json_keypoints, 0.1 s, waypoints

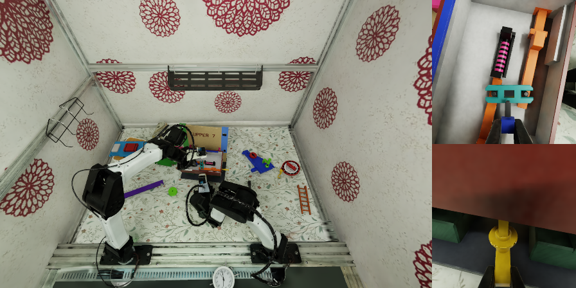R 326 -6 29, 98 4 -21, 6 -100 7, 12. L 364 41 137, 18 -52 -84, -98 -9 -15, 11. Camera -130 -64 879, 64 0 -77, -1 -100 0
{"right": {"points": [209.0, -11.6, 54.9, 325.1, 9.8, 28.1, 327.1, -22.3, 30.3]}, "left": {"points": [342.8, 103.1, 236.8, 349.1, 39.3, 134.3, 379.7, 42.2, 139.0]}}

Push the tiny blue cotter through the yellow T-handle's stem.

{"right": {"points": [223.2, -5.7, 60.9, 340.4, 12.4, 39.9, 341.9, -7.8, 40.9]}, "left": {"points": [341.8, 104.0, 235.3, 352.5, 39.9, 133.9, 372.9, 41.6, 137.1]}}
